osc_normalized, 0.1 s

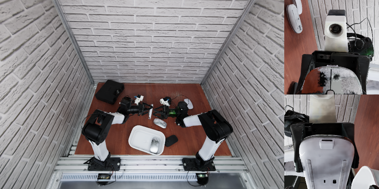R 300 -26 173, 4 100 -3, 16 -3 -99, 79. L 323 9 180, 12 -99 -9, -14 -11 98, 56. Camera -111 83 882, 63 -2 -78, 0 -100 2

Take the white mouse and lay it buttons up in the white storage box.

[-0.010, -0.035, -0.022, -0.073, -0.076, 0.010, -0.72, -0.043, 0.025, -0.013, 0.115, -0.020, 0.004, 0.13]
